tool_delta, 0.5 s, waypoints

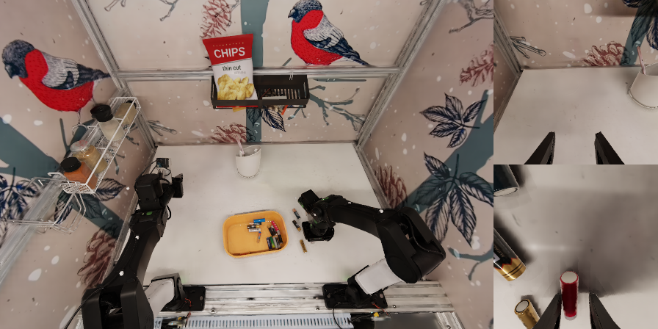R 256 844 309, 5 100 -5, 100 -5 7, 25. L -274 644 472, 5 39 92, 100 -1 -5, 37. Camera 858, -1 77 63, 100 1 0

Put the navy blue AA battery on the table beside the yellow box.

R498440395503505497493 L500500500500500500501
